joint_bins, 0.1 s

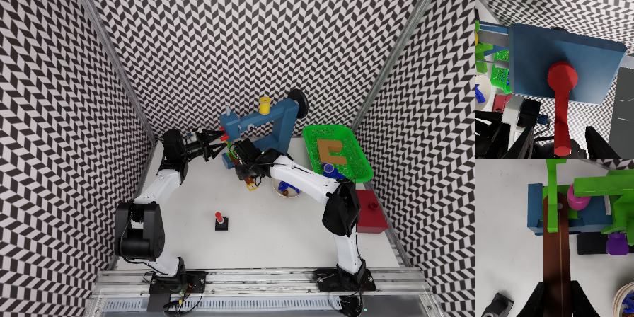R joints 46 118 109 -47 10 17, 387 56 174, 49 26 -83, 45 -89 -2, 29. L joints -4 91 64 27 60 -98, 422 135 328, 45 -89 -1, 15 7 99, 51. Camera -120 72 884, 63 1 -78, -1 -100 -2

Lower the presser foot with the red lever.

128 130 130 128 128 128 0 128 128 128 128 128 128 140
